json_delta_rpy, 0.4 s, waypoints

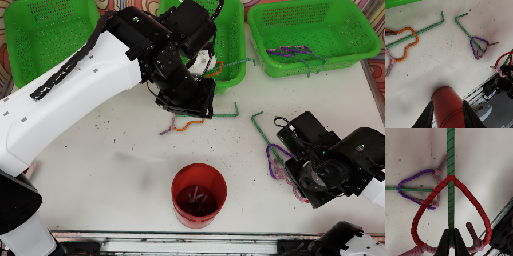R 149 -249 99, 16 -13 -98, -88 -47 -8, 7. L 269 -21 202, 3 -41 -91, -39 -84 37, 34. Camera -16 15 690, 45 -3 -89, -1 -100 3

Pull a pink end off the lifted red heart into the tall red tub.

{"right": {"position": {"x": 6.6, "y": 27.7, "z": 89.6}, "rotation": {"roll": 5.2, "pitch": -16.1, "yaw": 17.3}, "grip": 0.06}, "left": {"position": {"x": -8.8, "y": -4.7, "z": 2.2}, "rotation": {"roll": -0.4, "pitch": 0.6, "yaw": -1.5}, "grip": 0.38}}
